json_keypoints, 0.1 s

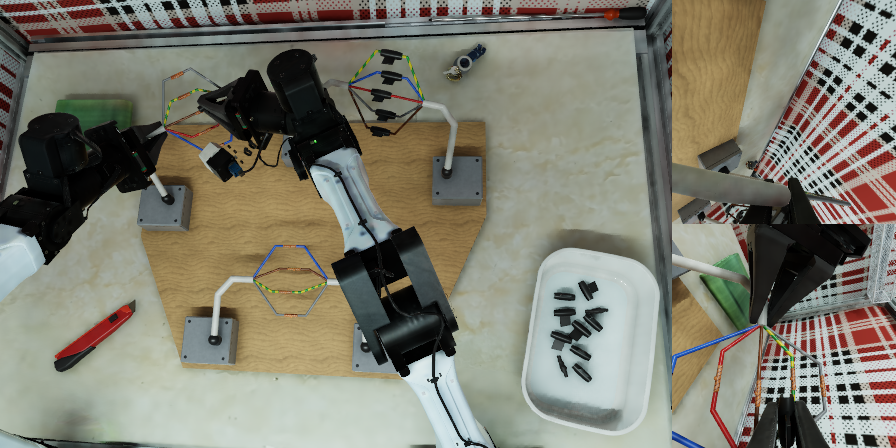R 524 57 178, 28 94 -20, 28 11 95, 10. L 498 149 153, 72 -36 -59, 69 29 66, 10. Camera 123 -238 942, 26 14 -95, 0 -99 -14
{"right": {"points": [490.6, -55.8, 201.8, 520.0, 55.1, 163.7, 528.7, 58.6, 192.5]}, "left": {"points": [412.3, 192.7, 223.9, 508.8, 153.5, 162.3, 488.1, 144.8, 142.7]}}

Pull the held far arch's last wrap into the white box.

{"right": {"points": [465.6, -92.0, 228.3, 506.6, 16.4, 195.6, 512.2, 18.2, 214.8]}, "left": {"points": [412.5, 192.7, 223.7, 505.5, 152.1, 159.0, 491.6, 146.2, 145.8]}}
